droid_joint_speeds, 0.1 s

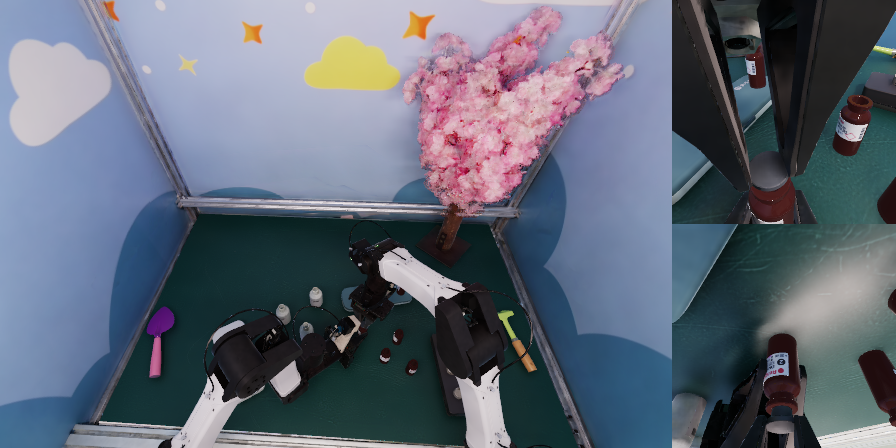R joints 31 122 101 -74 -15 66, 316 -79 76, -22 17 -96, -62 -79 1, 18. L joints -49 132 41 80 5 1, 309 -72 31, 58 -79 -19, -81 -59 1, 25. Camera -56 -1 860, 68 0 -73, -1 -100 0

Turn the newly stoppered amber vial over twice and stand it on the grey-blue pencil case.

[0.00, 0.10, 0.00, 0.03, 0.00, -0.01, 1.00, 0.00, 0.00, 0.00, 0.00, 0.00, 0.00, 1.00]
